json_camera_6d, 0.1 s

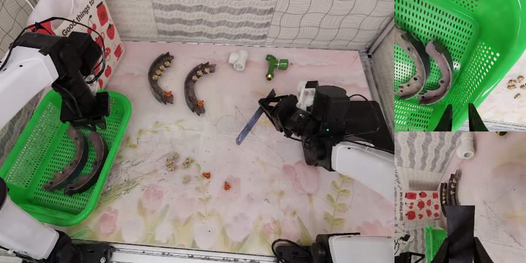R 185 -69 693, -54 -41 73, 47 57 67, 26. L -251 -13 652, 3 52 85, 98 -16 6, 19. Camera 711, -2 -45 -89
{"right": {"position": [0.185, -0.069, 0.693], "rotation": [0.695, -0.709, 0.114, 0.472, 0.571, 0.672], "gripper": 0.026}, "left": {"position": [-0.251, -0.013, 0.652], "rotation": [-0.170, -0.839, 0.517, 0.985, -0.162, 0.062], "gripper": 0.019}}

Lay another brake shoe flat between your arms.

{"right": {"position": [0.185, -0.069, 0.693], "rotation": [0.695, -0.709, 0.114, 0.472, 0.571, 0.672], "gripper": 0.000}, "left": {"position": [-0.188, -0.067, 0.675], "rotation": [-0.182, -0.917, 0.355, 0.983, -0.178, 0.044], "gripper": 0.020}}
